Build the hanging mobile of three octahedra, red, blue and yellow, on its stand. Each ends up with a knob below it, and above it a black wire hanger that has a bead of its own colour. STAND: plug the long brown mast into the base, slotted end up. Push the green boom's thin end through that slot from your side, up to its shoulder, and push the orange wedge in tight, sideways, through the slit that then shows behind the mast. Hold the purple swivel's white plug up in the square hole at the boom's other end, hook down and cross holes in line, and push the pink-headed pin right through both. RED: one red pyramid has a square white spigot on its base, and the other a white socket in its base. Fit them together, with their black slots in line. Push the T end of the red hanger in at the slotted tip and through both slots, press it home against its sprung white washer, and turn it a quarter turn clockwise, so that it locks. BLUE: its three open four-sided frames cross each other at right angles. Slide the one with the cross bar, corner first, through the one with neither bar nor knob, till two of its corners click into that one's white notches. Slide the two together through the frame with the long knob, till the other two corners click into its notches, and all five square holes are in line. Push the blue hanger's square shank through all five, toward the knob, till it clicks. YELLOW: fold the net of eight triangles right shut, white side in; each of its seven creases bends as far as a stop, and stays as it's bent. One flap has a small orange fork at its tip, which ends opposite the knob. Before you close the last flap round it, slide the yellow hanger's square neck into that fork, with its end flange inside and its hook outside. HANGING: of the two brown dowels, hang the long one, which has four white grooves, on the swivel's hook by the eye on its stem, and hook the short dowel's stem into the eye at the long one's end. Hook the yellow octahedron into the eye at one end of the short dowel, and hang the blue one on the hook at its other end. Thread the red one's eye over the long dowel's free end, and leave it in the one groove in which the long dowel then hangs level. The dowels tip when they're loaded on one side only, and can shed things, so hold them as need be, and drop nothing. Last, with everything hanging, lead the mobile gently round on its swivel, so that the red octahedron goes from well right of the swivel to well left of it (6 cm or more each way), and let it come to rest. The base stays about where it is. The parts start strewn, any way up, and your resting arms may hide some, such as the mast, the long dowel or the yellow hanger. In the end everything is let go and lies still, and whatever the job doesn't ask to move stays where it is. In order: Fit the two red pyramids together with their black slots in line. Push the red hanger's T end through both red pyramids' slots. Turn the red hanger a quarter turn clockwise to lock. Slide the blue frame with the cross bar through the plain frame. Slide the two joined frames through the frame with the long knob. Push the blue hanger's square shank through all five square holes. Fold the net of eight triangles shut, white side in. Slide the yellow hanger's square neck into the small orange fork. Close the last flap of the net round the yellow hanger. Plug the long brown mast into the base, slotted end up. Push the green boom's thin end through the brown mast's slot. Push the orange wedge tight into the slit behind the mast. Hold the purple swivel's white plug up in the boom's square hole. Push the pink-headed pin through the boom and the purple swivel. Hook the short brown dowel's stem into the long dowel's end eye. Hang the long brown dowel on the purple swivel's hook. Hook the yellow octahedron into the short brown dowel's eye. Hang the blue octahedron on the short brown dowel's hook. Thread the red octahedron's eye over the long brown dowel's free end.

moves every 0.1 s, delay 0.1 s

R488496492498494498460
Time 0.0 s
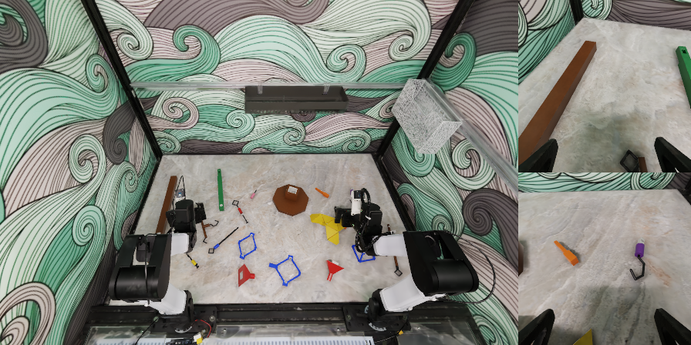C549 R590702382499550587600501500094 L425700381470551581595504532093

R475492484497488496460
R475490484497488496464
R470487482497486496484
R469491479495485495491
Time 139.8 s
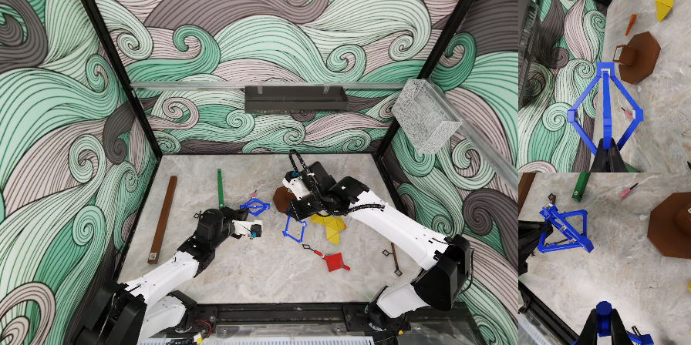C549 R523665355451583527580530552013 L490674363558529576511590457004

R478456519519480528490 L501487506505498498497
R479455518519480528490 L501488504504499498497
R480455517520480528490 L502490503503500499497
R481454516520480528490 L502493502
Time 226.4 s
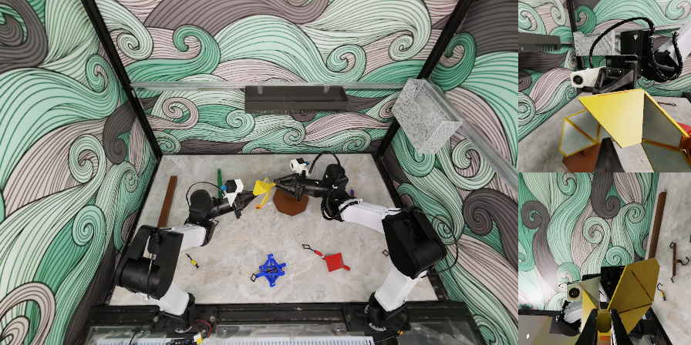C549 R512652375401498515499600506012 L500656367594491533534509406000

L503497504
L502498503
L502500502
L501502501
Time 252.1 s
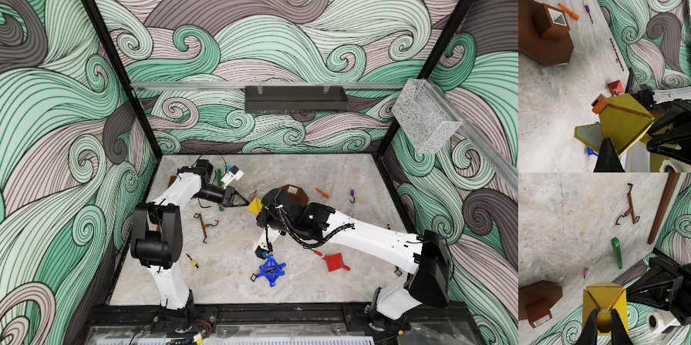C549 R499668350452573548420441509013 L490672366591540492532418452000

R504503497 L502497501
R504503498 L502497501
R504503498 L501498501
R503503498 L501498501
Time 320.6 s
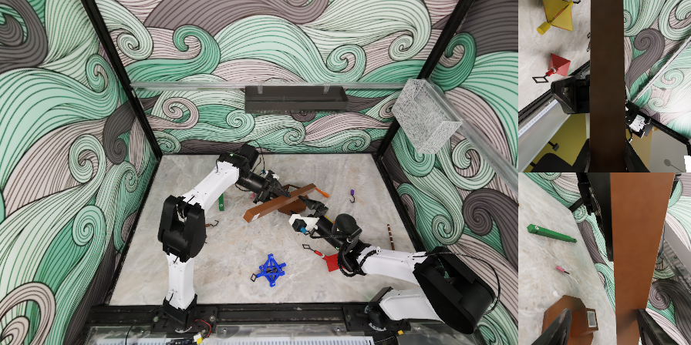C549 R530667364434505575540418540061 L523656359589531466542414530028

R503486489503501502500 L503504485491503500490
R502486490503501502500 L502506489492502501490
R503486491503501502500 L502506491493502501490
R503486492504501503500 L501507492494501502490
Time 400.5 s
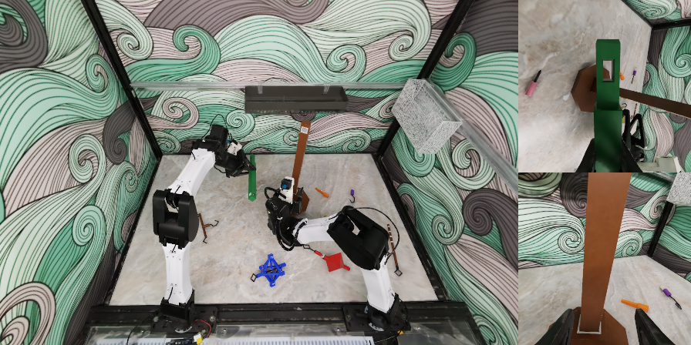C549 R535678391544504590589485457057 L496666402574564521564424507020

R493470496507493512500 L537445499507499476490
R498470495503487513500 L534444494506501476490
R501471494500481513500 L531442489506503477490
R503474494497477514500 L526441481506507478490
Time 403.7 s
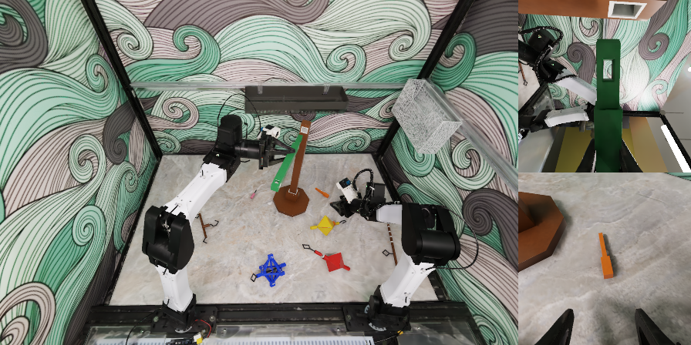C549 R582708393455563563582501558057 L525616373599500483501400505020

R493479517511488502500 L503495502504500499490
R495479518511488502500 L503495502504500499490
R494478518511488502500 L503496501503500499490
R493479517511488502500 L502499501
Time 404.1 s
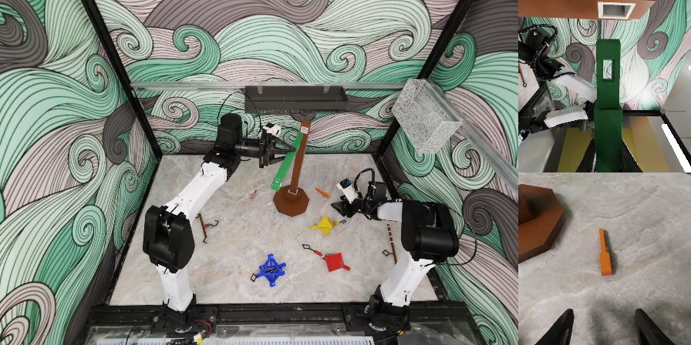C549 R583709394452564560579502561057 L525615373599499483500400502020

R491479516511489502500 L502501502
R489478515512491502500 L501501502
R488476515512492503500
R488474515512492503500 L500498500
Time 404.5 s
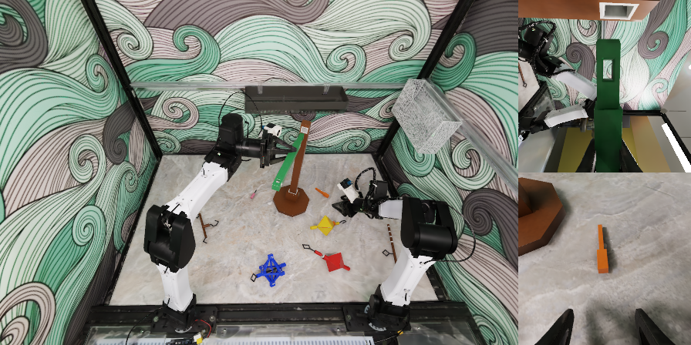C549 R584710394450565558577502564057 L526616373599499483500400503020

R488475515512492503500 L500498500
R489475515512493503500 L500498499
R490477514511494502500
R492482511509495502500
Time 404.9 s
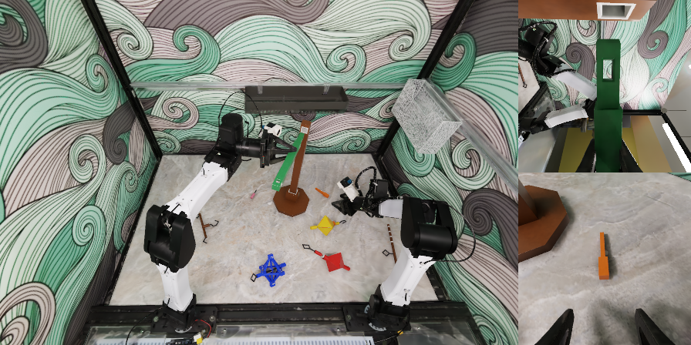C549 R583708396448562559575501566057 L526615373599499483500400502020

R495487508507497501500
R497492505504498500500
R498496502
R499499500
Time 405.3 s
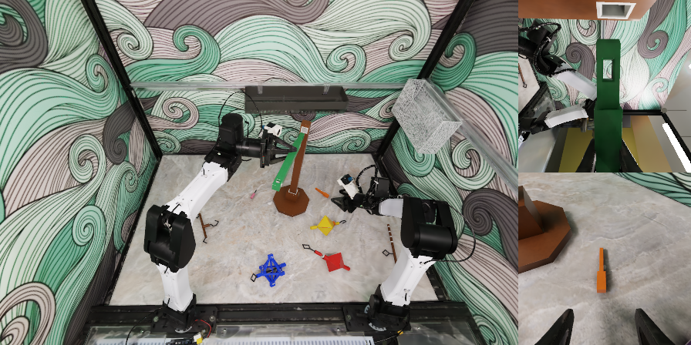C549 R582704398445557561573497568057 L526615373599499483500400502020

R499499500
hold
hold
hold
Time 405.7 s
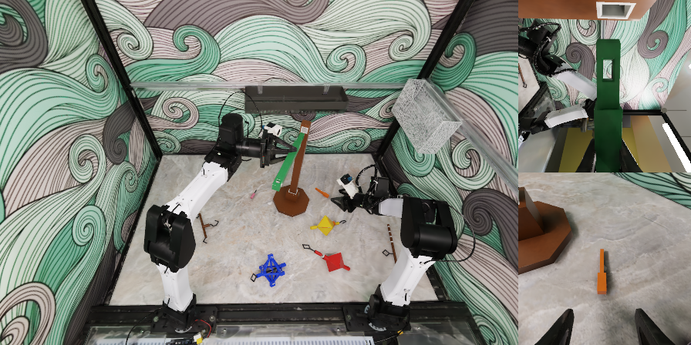C549 R582704398445557561573497569057 L526615373599499483500400502020

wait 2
L501499502
L503498505500499500490
L504498507
L505501510500498500490
L506506513498498501490
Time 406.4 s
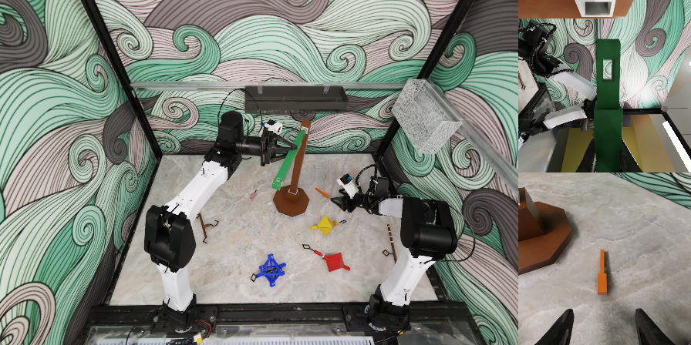C549 R582704398445557561573497569057 L526613373598499483498400499020

L505509513497498501490
L504508511497498501490
L503507508497498501490
L502506506497498501490
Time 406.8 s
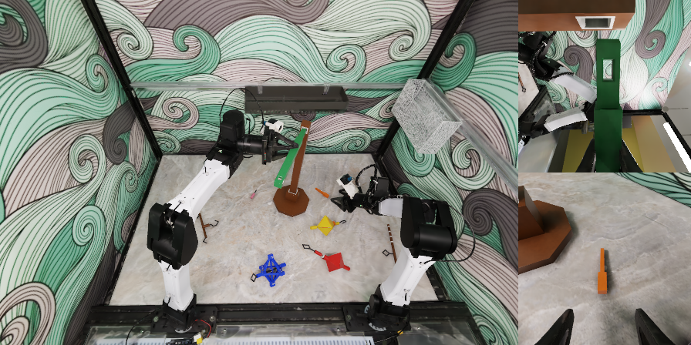C549 R582704398445557561573497569057 L527613375599499483498400499020

L502506506497499501490
L502506506497499501490
L502505505497499501490
L501505504
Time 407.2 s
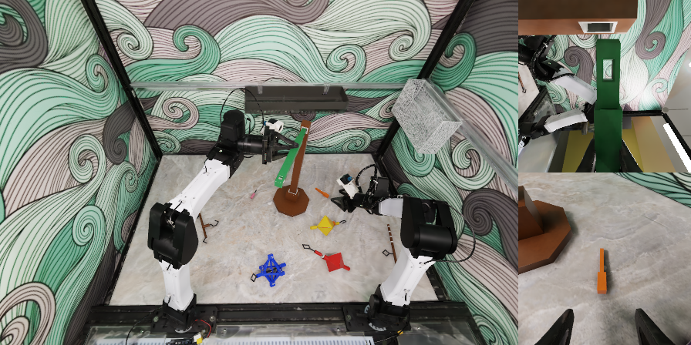C549 R582704398445557561573497568057 L527614376599499484498400499020

L501502502
hold
hold
hold
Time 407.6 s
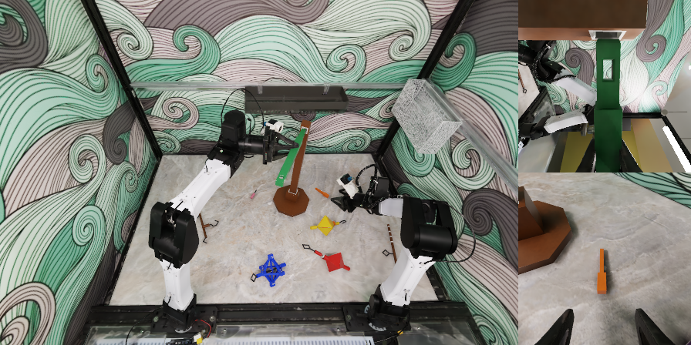C549 R582704398445557561573497568058 L528614377599499485499400501020

hold
L500501501
L501501503
L501501504
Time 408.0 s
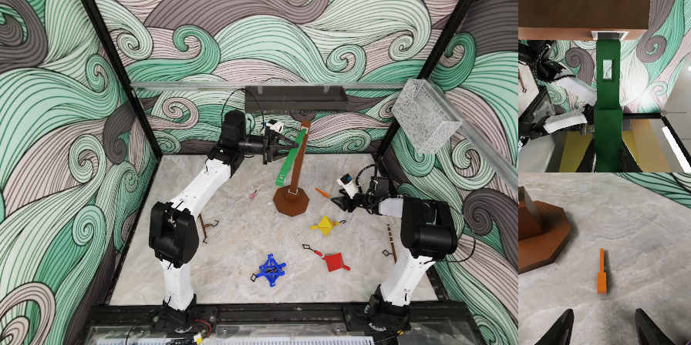C549 R582704398445557561573497568058 L528615377599499485499400501020

L502501505
L501500504
L501500504
hold
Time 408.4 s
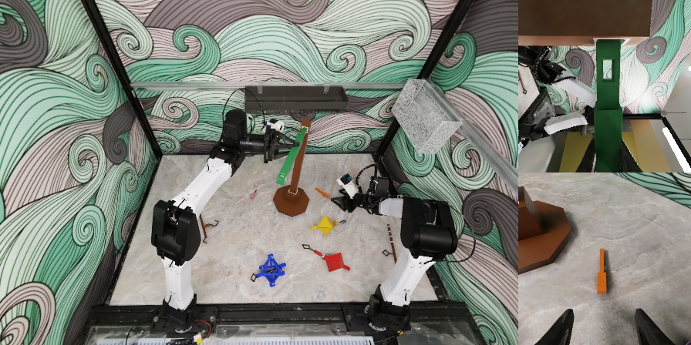C549 R582704398445557561573497568058 L528615378599499485499400501020

hold
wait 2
L500500501
L501500503500501501490
L501500503
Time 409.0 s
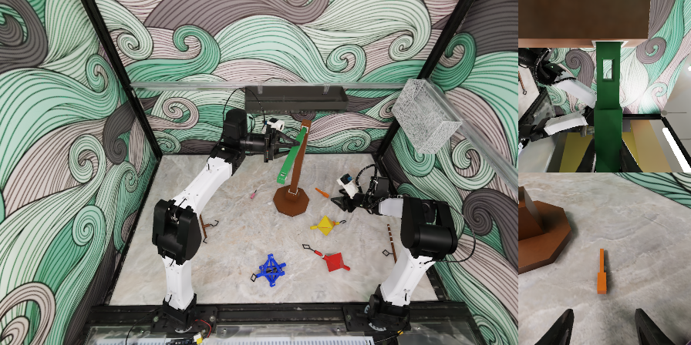C549 R582704398445557561573497568058 L529615379599499485499400501020

hold
hold
hold
hold
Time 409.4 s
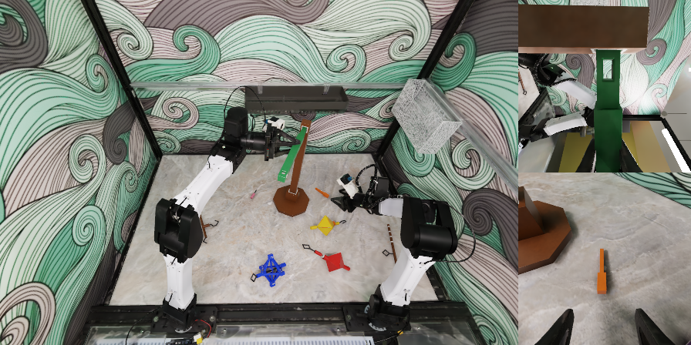C549 R582704398445557561573497568058 L529614380599499485500400502020

hold
hold
hold
L501501502
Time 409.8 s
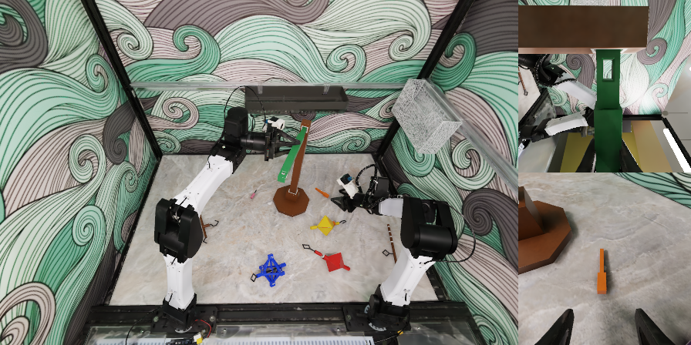C549 R582704398445557561573497568058 L529614380599500485500400501020

L502501505499501500490
L502501508
L501501510
L501500509
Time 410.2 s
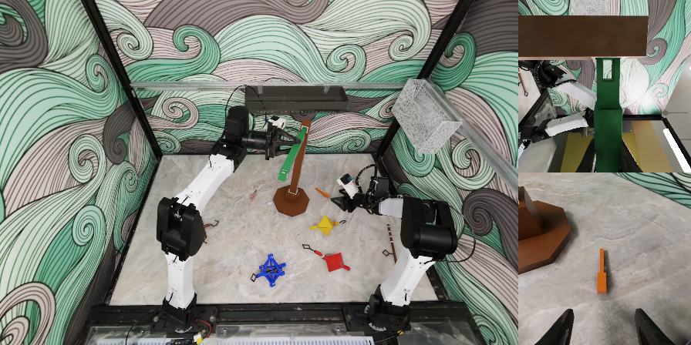C549 R582704398445557561573497568058 L530615381599500484500400501020

L501500507
L501500507
L500500505
L499500503
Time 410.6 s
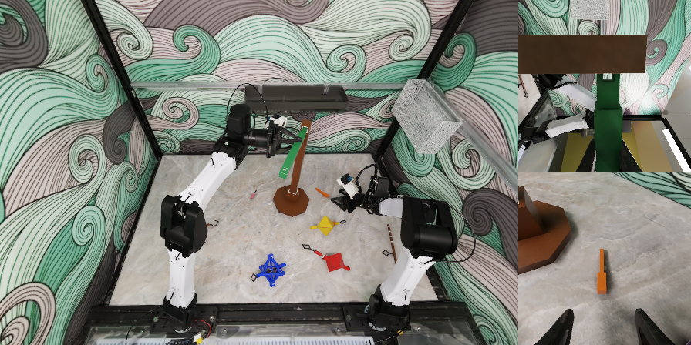C549 R582704398445557561573497568058 L531615383599500483500400501020

L498500502
L498500501
L498501501
L498500501
L498501501
L499501501
hold
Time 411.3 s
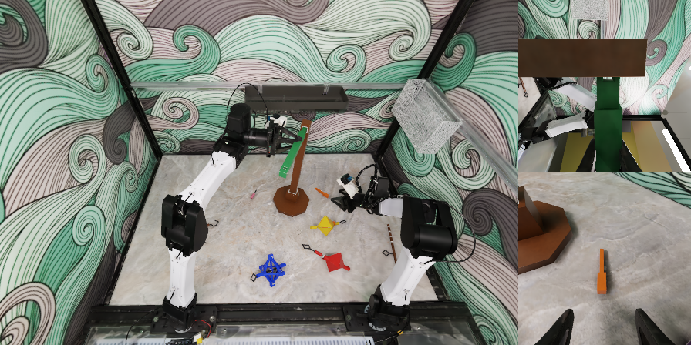C549 R582704398445557561573497568058 L531614384599500483500400501020

hold
hold
L501501504
L503501507
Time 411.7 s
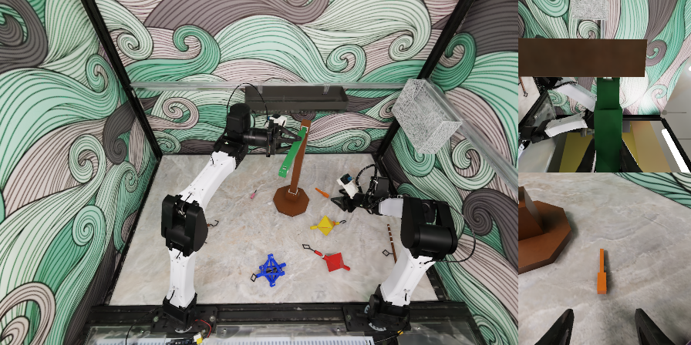C549 R582704398445557561573497568058 L531614384599499483500400502020

L504501510500499500490
L504501511
L503501508
L503501508
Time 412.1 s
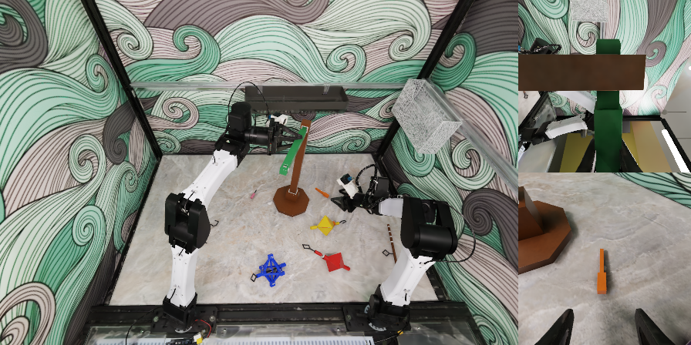C549 R582704398445557561573497568058 L532615386599499483499400501020

L503501508499498501490
L503501508
L503501508
L503501508499498500490
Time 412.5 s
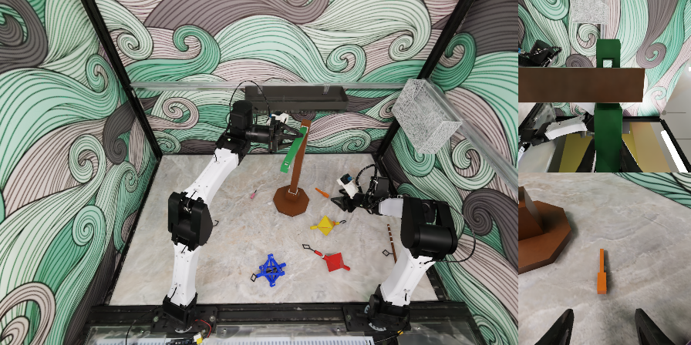C549 R582704398445557561573497568058 L532614388598499483500400502020

L502501507
L502502505
L501502505
L501502505
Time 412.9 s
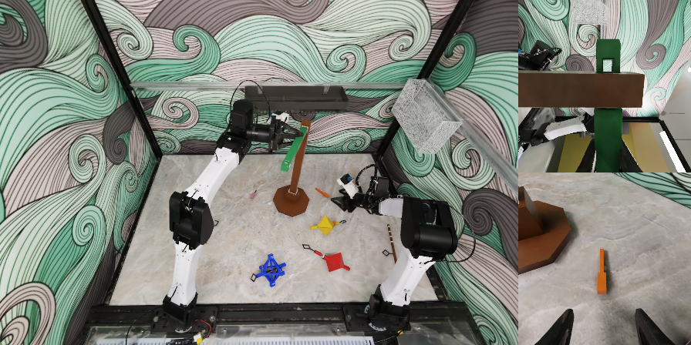C549 R582704398445557561573497568058 L533614388598499483500400503020

L501502505
L501502505
L501502505
L501502504
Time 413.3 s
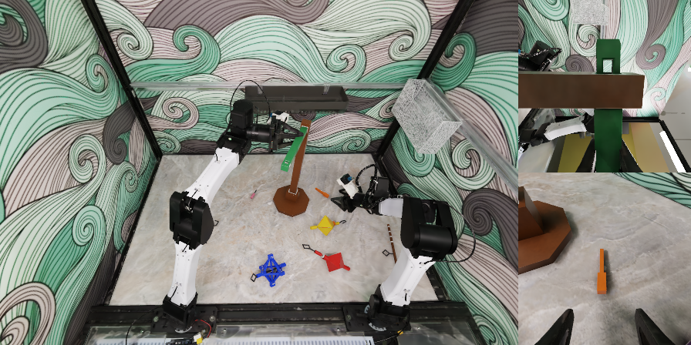C549 R582704398445557561573497568058 L533614389598499483500400503020

L501501504
L501501503
L501501503
L500501502
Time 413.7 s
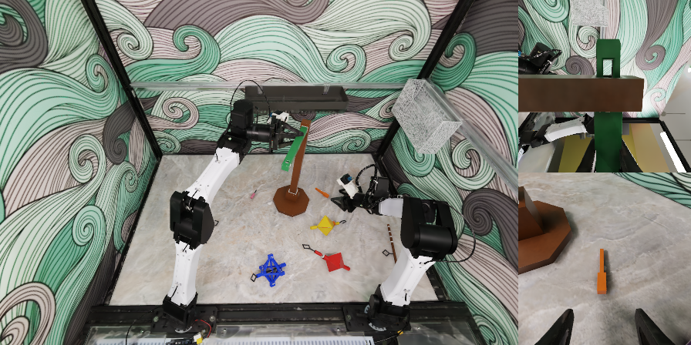C549 R582704398445557561573497568058 L533614389599499483499400502020

L500501502
hold
L500501502
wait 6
R494509505501500501477
R489515509501500501477
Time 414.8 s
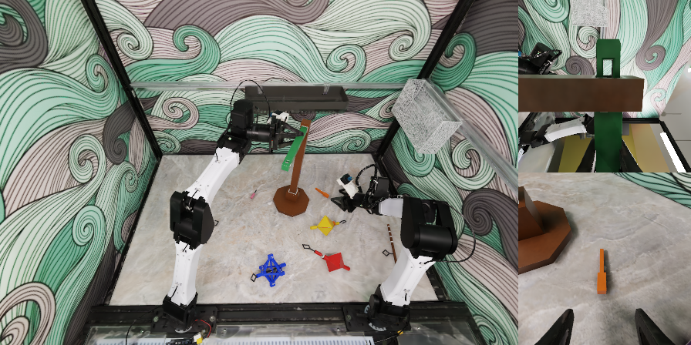C549 R582704398445557561573497569053 L533614389599499484500400502020

R487520510500500501487
R489525510
R494523510498502501500
R497519511
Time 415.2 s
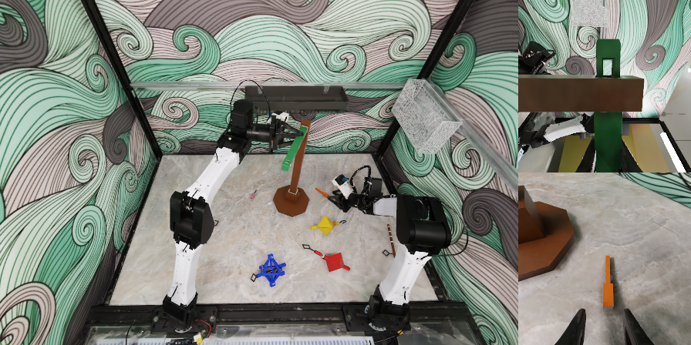C549 R578707401443556561571496570035 L533614389599499484500400502020

R497517509
R497517508
R498515506
R498514506
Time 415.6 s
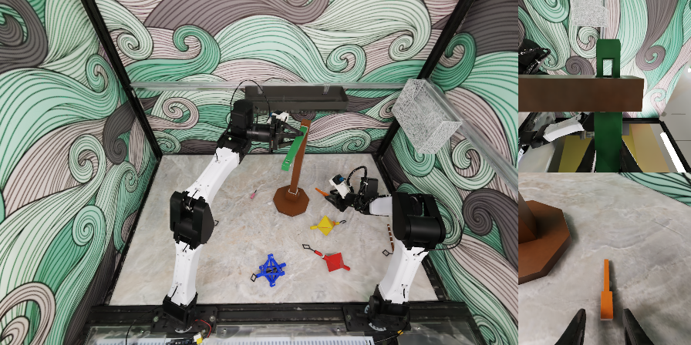C549 R576710403443555561571496570035 L533614389599499484500400502020

R498515506
R497516506
R498516504
R500515502
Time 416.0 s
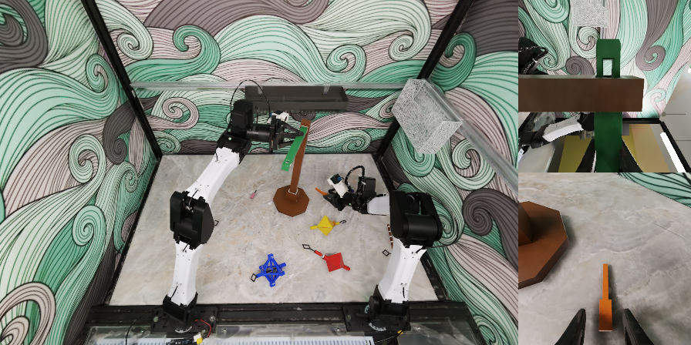C549 R575710405443555562571495570035 L533614389599499484499400502020

R502512502
R502512501
R502512501
R502513500
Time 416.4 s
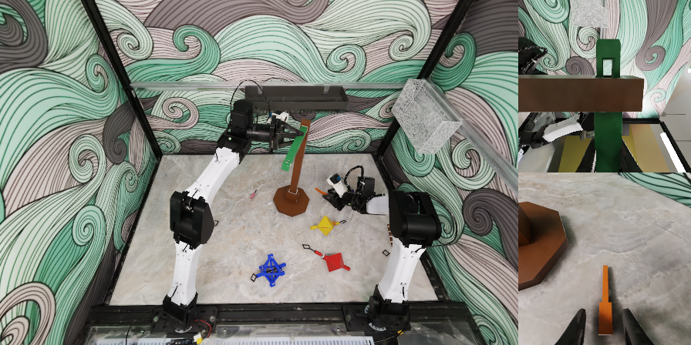C549 R574711405443555562572495570035 L533614389599499484499400502020

R502512500
R501506500
R501503500
R501503499
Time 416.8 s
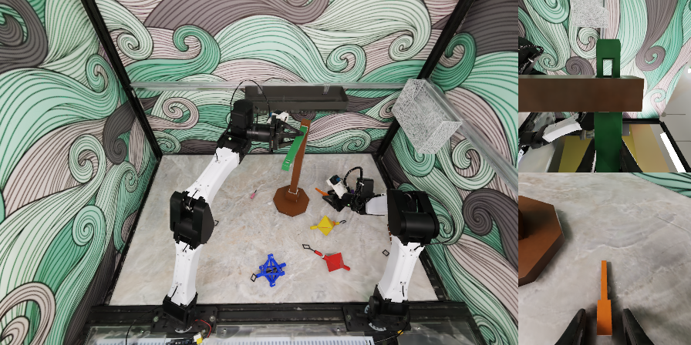C549 R575713405444556562572497569035 L533614389599499484499400502020

R500503499
R500503499
R500503499
R500503499
R500503498
R500502498
R500503498
R500502498
R500501498500499500466
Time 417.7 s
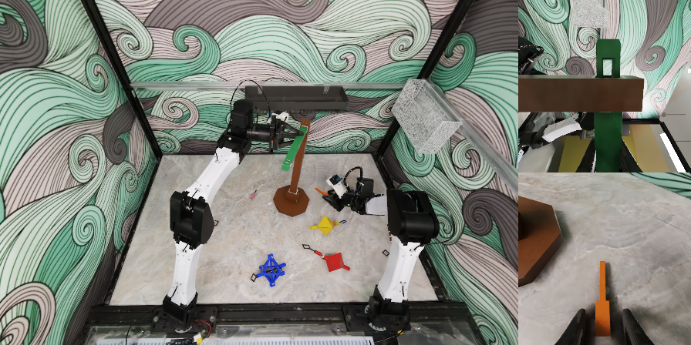C549 R575713406444555562573496569035 L533614390599499484499400502020

R500500498500499500466
R500500498500500500487
R500500498499500500491
R500500498499500500491
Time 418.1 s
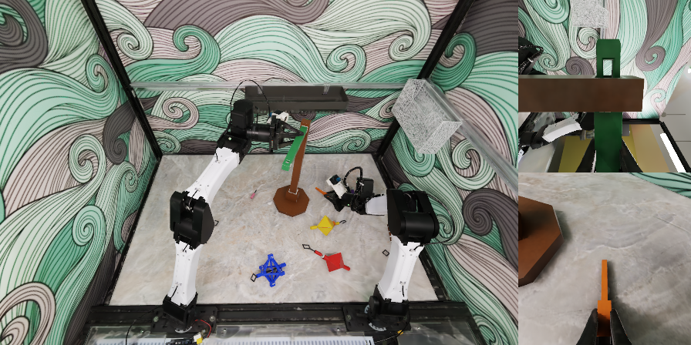C549 R575713406444555562573496569011 L533614390599499484499400502020

R500500498500499500491
hold
hold
hold
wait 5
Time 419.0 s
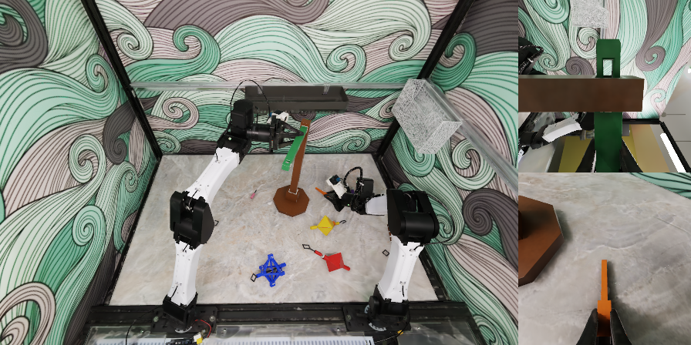C549 R575713406444555562572496569011 L533614390599499484499400502020

hold
R500489499
R500477499500500500490
R499462499502499498490
R498448501506499496490
R497435505515497492490
R496430507522496489490
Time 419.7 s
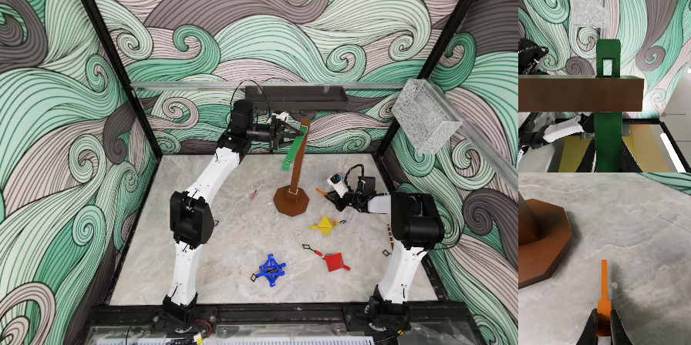C549 R574708403444558559571498570011 L533614390599499484499400502020

R494432505525495487490
R493435503526495486490
R494439500525495485490
R495440500526495484490
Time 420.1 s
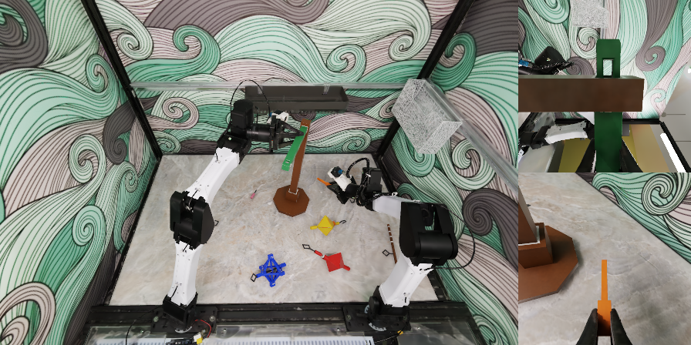C549 R572690403446551567565476572011 L533614390599499484499400502020

R495439499526495484490
R495439499527495484490
R494439498527495484490
R494439498527495485490
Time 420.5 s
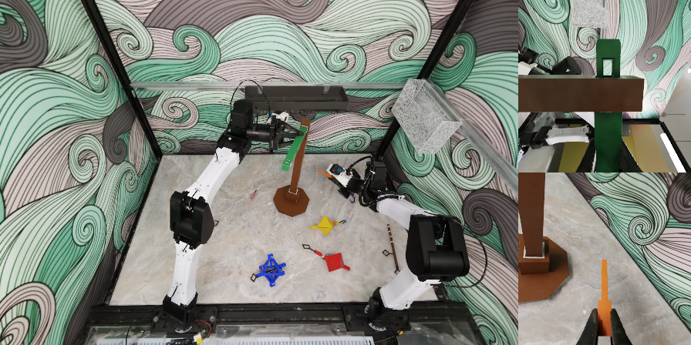C549 R571676402448544573555452568011 L533614390599499484499400502020

R494437497527495485490
R494435498527495485490
R494431498528495485490
R493426499530495485490
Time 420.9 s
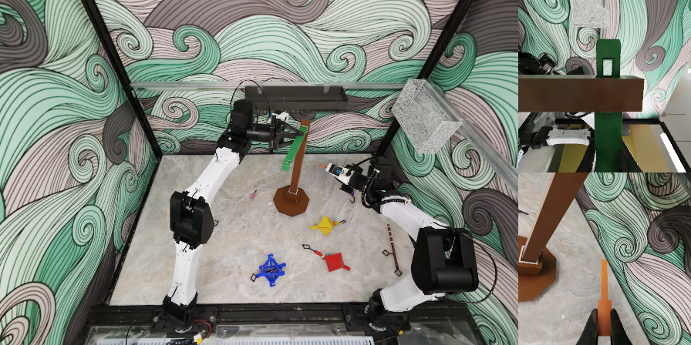C549 R568664400447536577542433561011 L533614390599499484499400502020

R493423498531495485490
R493422497531495485490
R493422496531495485490
R493422495531495485490
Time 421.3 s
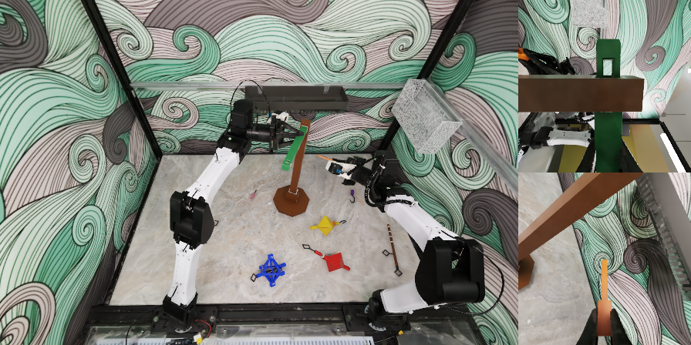C549 R566649399446527580527416547011 L533614390599499484499400502020

R492422493531494486490
R492422492530494486490
R490423491530493486490
R489425490530493486490
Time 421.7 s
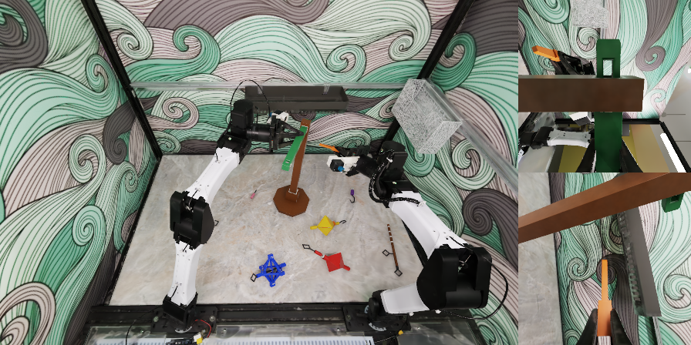C549 R565634399444517581512405528011 L533614390599499484499400502020

R484436492525495489490
R480447495521497492490
R481459497515498496490
R487468500512500498490
